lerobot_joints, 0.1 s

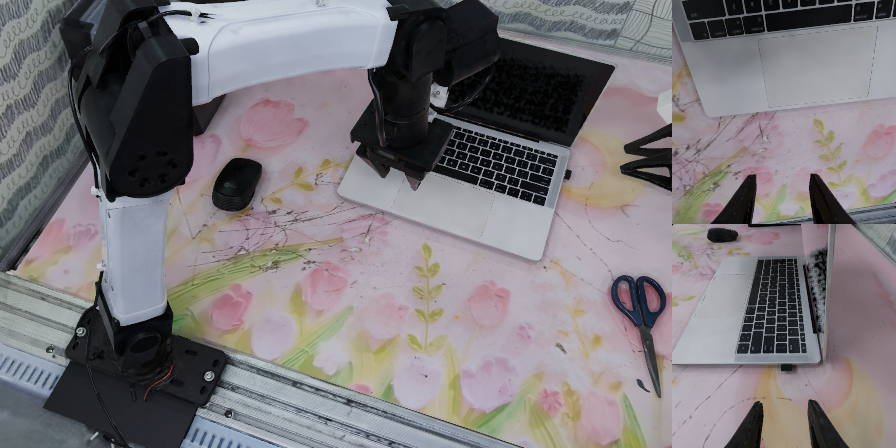R joints -10 134 105 -70 -60 -101, 444 -228 78, 6 87 -49, 100 -7 -1, 35. L joints -42 109 96 -73 -1 -30, 288 61 124, 4 -4 -100, -18 -98 3, 40. Camera -135 -19 699, 49 20 -85, 33 -94 -3
{"right_j1.pos": -10.2, "right_j2.pos": 134.2, "right_j3.pos": 105.4, "right_j4.pos": -70.3, "right_j5.pos": -60.2, "right_j6.pos": -101.2, "right_grip.pos": 38, "left_j1.pos": -41.9, "left_j2.pos": 109.1, "left_j3.pos": 95.6, "left_j4.pos": -72.6, "left_j5.pos": -1.1, "left_j6.pos": -30.3, "left_grip.pos": 44}

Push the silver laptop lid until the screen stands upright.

{"right_j1.pos": -10.1, "right_j2.pos": 134.1, "right_j3.pos": 104.6, "right_j4.pos": -69.5, "right_j5.pos": -60.3, "right_j6.pos": -100.4, "right_grip.pos": 39, "left_j1.pos": -42.0, "left_j2.pos": 109.3, "left_j3.pos": 95.8, "left_j4.pos": -72.2, "left_j5.pos": -1.4, "left_j6.pos": -30.3, "left_grip.pos": 38}
